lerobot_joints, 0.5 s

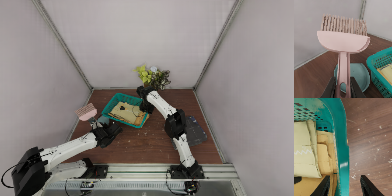R joints 33 131 127 -84 1 56, 374 -54 116, 4 2 -100, -37 -93 -3, 49. L joints -43 72 39 -50 -75 -83, 252 297 161, 67 69 -27, 72 -70 -1, 21. Camera -54 -64 798, 65 1 -76, 0 -100 -1
{"right_j1.pos": 33.5, "right_j2.pos": 130.8, "right_j3.pos": 127.5, "right_j4.pos": -84.3, "right_j5.pos": 0.8, "right_j6.pos": 56.3, "right_grip.pos": 51, "left_j1.pos": -43.1, "left_j2.pos": 72.3, "left_j3.pos": 38.6, "left_j4.pos": -49.7, "left_j5.pos": -74.8, "left_j6.pos": -82.8, "left_grip.pos": 21}

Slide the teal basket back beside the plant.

{"right_j1.pos": 34.2, "right_j2.pos": 133.0, "right_j3.pos": 127.0, "right_j4.pos": -85.1, "right_j5.pos": 0.3, "right_j6.pos": 56.2, "right_grip.pos": 0, "left_j1.pos": -43.1, "left_j2.pos": 72.3, "left_j3.pos": 38.6, "left_j4.pos": -49.7, "left_j5.pos": -74.8, "left_j6.pos": -82.8, "left_grip.pos": 0}
